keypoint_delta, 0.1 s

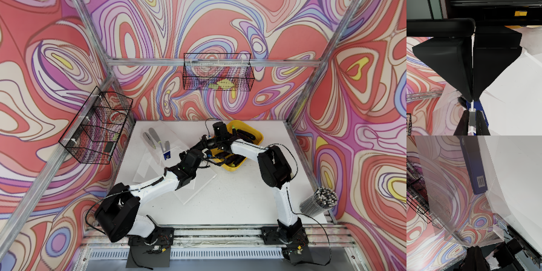R -56 733 517, -95 27 -13, 30 85 -44, 2. L -76 725 489, -11 45 89, 28 87 -41, 7. Camera 892, 0 77 64, 100 0 0

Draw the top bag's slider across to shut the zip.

R501499501500502498497495502 L487500491498496502503508497
